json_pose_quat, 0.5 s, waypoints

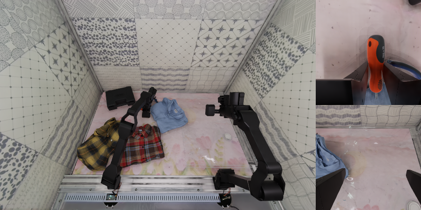R 351 -295 269, 73 2 -68, 1 -100 -2, 86. L 525 157 27, 30 19 -93, 95 -1 31, 15. Camera -115 61 868, 63 0 -78, 0 -100 1
{"right": {"position": [0.351, -0.295, 0.269], "rotation": [0.012, -0.918, -0.002, -0.397], "gripper": 0.086}, "left": {"position": [0.525, 0.157, 0.027], "rotation": [0.043, 0.687, 0.703, 0.178], "gripper": 0.015}}

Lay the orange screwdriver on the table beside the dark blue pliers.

{"right": {"position": [0.351, -0.294, 0.269]}, "left": {"position": [0.526, 0.158, 0.017], "rotation": [0.041, 0.687, 0.703, 0.177], "gripper": 0.030}}
